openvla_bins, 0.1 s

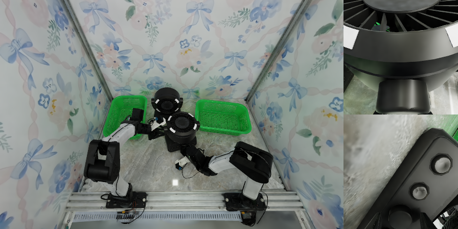R 79 210 906, -38 -27 89, -65 -61 -46, 44. L -48 101 845, 85 18 49, 19 77 -61, 35. Camera 882, 0 -63 -78

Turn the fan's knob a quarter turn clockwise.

128 128 128 128 128 128 121 128 128 128 128 128 128 0
